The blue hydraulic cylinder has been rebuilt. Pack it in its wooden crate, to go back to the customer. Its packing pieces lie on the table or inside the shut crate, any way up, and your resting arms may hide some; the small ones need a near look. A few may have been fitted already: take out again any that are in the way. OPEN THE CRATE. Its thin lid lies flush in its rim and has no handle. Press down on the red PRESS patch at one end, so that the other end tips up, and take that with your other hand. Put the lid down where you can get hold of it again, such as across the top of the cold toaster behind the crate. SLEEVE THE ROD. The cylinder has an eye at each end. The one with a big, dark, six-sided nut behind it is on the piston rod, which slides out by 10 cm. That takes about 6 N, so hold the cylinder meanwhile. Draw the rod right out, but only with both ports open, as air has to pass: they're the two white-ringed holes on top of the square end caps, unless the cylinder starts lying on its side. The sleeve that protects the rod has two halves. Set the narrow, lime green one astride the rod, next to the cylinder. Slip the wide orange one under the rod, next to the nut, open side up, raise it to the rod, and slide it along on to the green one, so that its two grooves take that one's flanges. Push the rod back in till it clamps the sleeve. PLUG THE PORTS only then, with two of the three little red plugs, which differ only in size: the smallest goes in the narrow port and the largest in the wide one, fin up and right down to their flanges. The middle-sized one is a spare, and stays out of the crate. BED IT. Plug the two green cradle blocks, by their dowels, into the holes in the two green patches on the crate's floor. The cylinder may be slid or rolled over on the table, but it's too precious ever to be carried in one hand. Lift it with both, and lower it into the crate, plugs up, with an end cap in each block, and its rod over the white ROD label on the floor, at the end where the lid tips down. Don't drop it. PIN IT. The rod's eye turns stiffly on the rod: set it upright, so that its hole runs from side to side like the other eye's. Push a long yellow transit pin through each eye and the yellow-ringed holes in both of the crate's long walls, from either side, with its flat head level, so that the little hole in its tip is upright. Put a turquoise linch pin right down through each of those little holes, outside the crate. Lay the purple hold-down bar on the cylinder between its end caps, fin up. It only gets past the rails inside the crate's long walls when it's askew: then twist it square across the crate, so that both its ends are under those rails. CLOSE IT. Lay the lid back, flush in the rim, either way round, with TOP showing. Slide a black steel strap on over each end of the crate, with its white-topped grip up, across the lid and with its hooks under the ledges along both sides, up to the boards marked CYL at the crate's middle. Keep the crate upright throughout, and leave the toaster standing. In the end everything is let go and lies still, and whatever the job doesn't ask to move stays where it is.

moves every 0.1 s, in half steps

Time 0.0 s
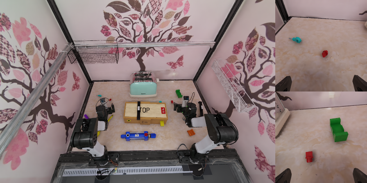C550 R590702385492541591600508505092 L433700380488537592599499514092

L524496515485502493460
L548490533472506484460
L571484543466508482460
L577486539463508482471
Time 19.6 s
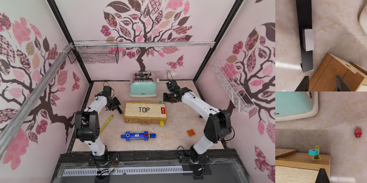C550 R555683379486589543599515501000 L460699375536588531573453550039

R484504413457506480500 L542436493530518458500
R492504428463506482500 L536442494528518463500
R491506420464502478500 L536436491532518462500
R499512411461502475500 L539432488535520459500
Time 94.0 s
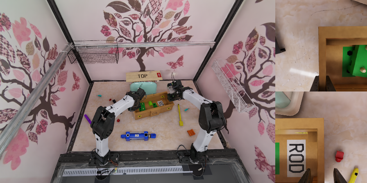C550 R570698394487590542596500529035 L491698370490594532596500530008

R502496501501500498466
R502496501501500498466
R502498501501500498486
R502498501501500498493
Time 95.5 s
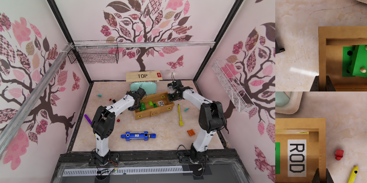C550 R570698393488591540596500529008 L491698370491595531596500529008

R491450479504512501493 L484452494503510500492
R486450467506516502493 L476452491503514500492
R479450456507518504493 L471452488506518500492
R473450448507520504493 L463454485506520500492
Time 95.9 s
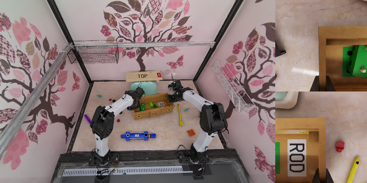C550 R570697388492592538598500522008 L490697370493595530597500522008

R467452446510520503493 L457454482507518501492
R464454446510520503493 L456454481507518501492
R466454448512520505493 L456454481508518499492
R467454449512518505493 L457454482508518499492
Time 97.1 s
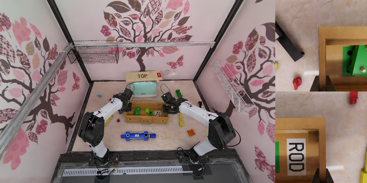C550 R559697362503593537600499496008 L477697366501595530600500497008

R480466499516500503493 L481470492508500499492
R485470506516498503493 L484474492508498499492
R485474508516498503493 L485478493508498499492
R485480511516496503493 L485482493507496498492
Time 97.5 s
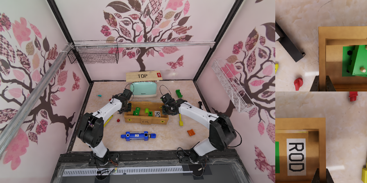C550 R558698360503593538600499495008 L476698365501595531600500495008

R487484513514496502493 L487486494507496498492
R487488513513496503493 L487492494507496498492
R487492513513496503493 L487496494504496498492
R488496514512496502493 L490498494
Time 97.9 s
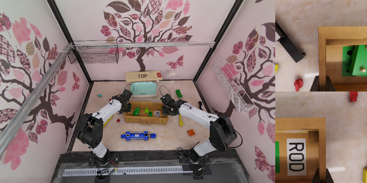C550 R558698360503592540600499495008 L476698365502595532600500495008

R490498512510496503493 L490502494
R490498512509496502493 L490502494
R490498512509496502493 L490502494
R490498512509496502493 L490500494
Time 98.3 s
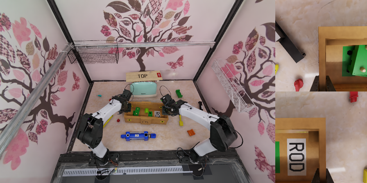C550 R558698360503592540600499495008 L476698365502594533600500495008

R490498512509496502493 L490500494
R490498512509496502493 L490502494
R490498512507496501493 L490502494
R490498512507496501493 L490502494
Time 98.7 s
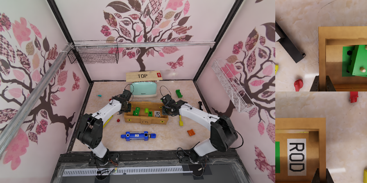C550 R558698360502591541600500495008 L476698365502594533600500495008

R490498512507496501493 L490502494
R490498512507496501493 L490502494
R490498512507496501493 L490502494
R490498512506498500493 L490502494
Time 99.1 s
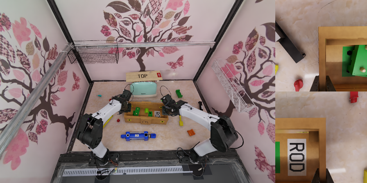C550 R558698360502591541600500495008 L476698365502594533600500495008

R490498512506498500493 L490500494
R490498512506498500493 L490502494
R496496507506498500529 L495500496500496500528
R502496501506498500529 L500500500500496500528
R505482497503498500521 L498484496499496502521
R524476481494502495500 L493470486496498502500
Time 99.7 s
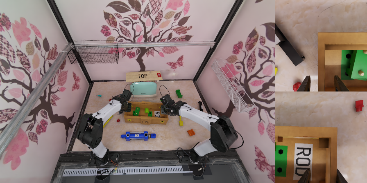C550 R555697363499588547600502499035 L476697367502593536600499496035

R525454477491500492500 L493448481493502502500
R525432477492498491500 L494432476492506504500
R510422469496486486500 L493432455489522504500
R499426455500476482500 L491442435485538506500
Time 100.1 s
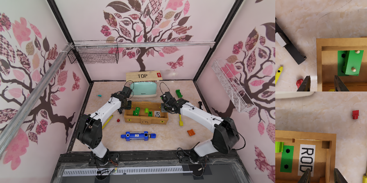C550 R553688363497587550600500505035 L477690367503593536600499492035

R490444440501466477500 L491456417482550506500
R493458437501462474500 L494462414483556504500
R496470439503462474500 L497472414485558503500
R496476442506460474500 L496484411483560501500
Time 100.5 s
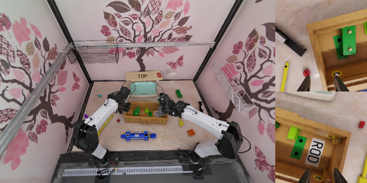C550 R545681356492583555596492527035 L477685360509594532595502469035

R498488441507460472500 L496500405483560501500
R500500440507460472500 L496506405484562500500
R501508443509462471500 L499508405486562498500
R501510446510462472500 L502504410488562495500
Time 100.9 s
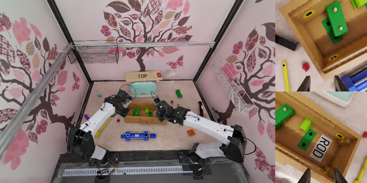C550 R540680348486580559585479549035 L476687350516595525583501445035

R502510447513462475500 L504504412491562495500
R504512449515462476500 L504506412491562495500
R505512450515462476500 L504508412492562494500
R503514450516462477500 L505510413494562492500
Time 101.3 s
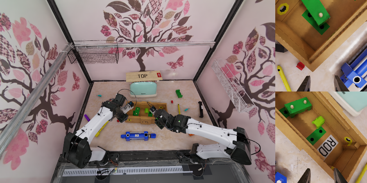C550 R536682339478575562569467565035 L477689342523595520565500424035

R504516451516462477500 L505514413495562491500
R504520451518462479500 L507516414496562489500
R506524453521464478500 L508518416497560487500
R504526454521464478500 L508518418499560486500
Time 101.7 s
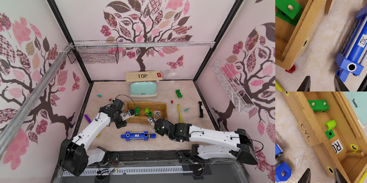C550 R533686330469570564549454574035 L477693332529595513542500409035

R505532457522464480500 L510522420499558486500
R505534460522464480500 L509524421500554484500
R506540458523464482500 L509530421500554484500
R506542458524464484500 L510532420500554482500
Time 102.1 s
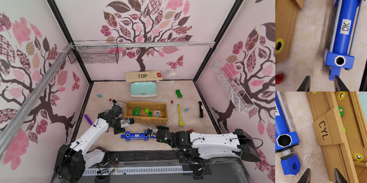C550 R531693322460565564526441576035 L477699323535593507519501402035

R511546459523466485500 L512518439500542484500
R513544466520472485500 L512504458497528487500
R513536475516478490500 L512490473496516489500
R514528483512484492500 L509490474495510491500
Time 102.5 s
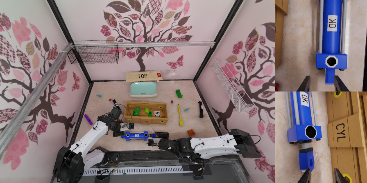C550 R532701315452561563509432573035 L477701320538592505507503400035

R517526489511490493500 L507492472492508491500
R518522491508492494500 L506492471491506492500
R518522494506494492500 L505494473492504494500
R518520497504496493500 L501496477493502496500
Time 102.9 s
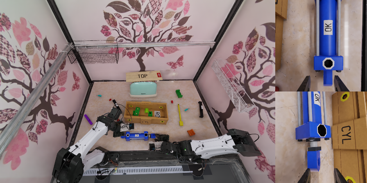C550 R532704313448558562503428570035 L478700318542591504504503400035

R518518497504498493500 L499500483493502499500
R519522495502498491500 L498502490494500500500
R521524497502498491500 L497504495
R521522500501500490500
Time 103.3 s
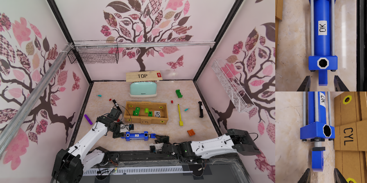C550 R532705311446557562501427568035 L478700317542591502503500400035

R522518502499502492500
R517514504499502492500
R519514505498504490500
R519514505498504490500
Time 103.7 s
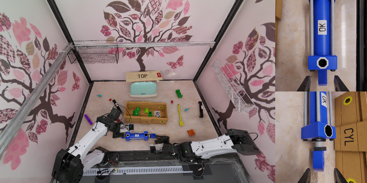C550 R532705311445556562500426567035 L478700316542591501504500400035

R519516505498504490500
R520514504498504490500
R517514501496504492500
R514510502498504493500
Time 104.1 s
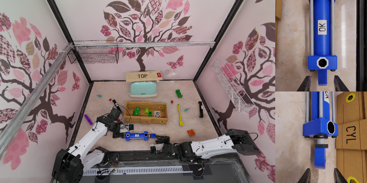C550 R534707311447558562498426568035 L478700316542591501504500400035

R509506502
R503502503
hold
hold
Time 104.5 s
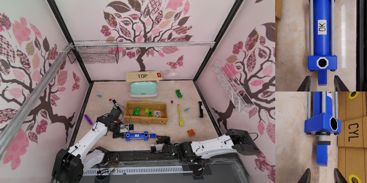C550 R535708311448559562497427568035 L478700316542591501504500400035

R499496502
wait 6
R487508510504498501507 L509518502500500500537
R479514519509498502507 L516534500499500502537
R475520521512498502500 L520542501499500502520
